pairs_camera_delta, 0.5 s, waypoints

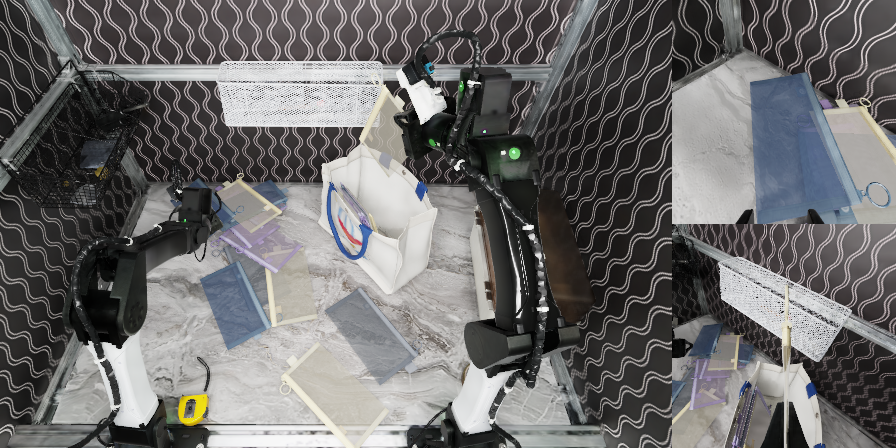R 117 -189 678, -50 -41 76, 81 -55 22, 2. L -367 -5 1029, -29 -12 95, 83 -53 18, 40. Camera 885, 0 -63 -78

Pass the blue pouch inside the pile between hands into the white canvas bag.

R: position x=+0 y=+2 z=+3 rotation rx=-0.6 ry=+0.2 rz=+0.1 grip=-2 | L: position x=-45 y=-5 z=+41 rotation rx=-7.6 ry=-3.4 rz=-8.0
